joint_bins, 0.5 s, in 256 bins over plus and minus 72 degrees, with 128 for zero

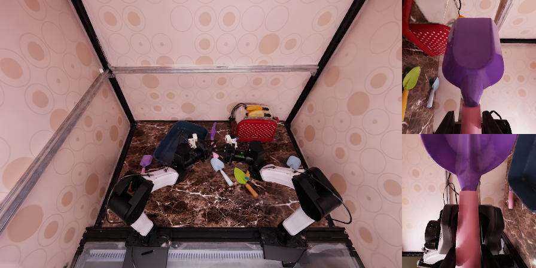R joints 32 94 44 50 -51 89, 320 3 248, 22 98 0, 0 0 -100, 23. L joints -32 92 44 47 22 -89, 364 3 247, 59 -81 -3, 3 -2 100, 28. Camera -120 67 905, 64 0 -77, 0 -100 0

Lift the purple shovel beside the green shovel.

128 128 128 128 128 128 0 128 128 128 128 128 128 0
